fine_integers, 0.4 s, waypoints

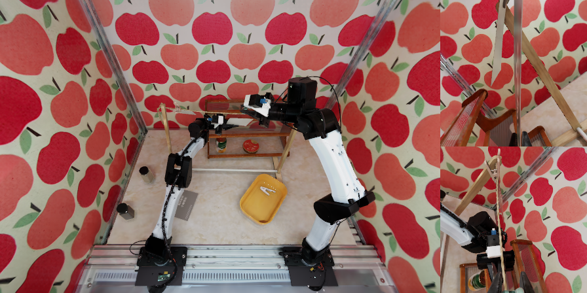R 370 -16 489, 45 85 -26, 75 -21 63, 16. L 487 -7 303, -19 -97 15, -81 7 -58, 1. Camera -122 69 882, 64 0 -77, 0 -100 1
37036,-1622,48940,-14524,-18165,-17521,1649,48655,-728,30340,5996,-15232,16046,132

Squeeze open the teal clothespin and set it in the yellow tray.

37067,-1601,48871,-14535,-18165,-17508,1004,46381,22,30200,6764,-15597,16229,0
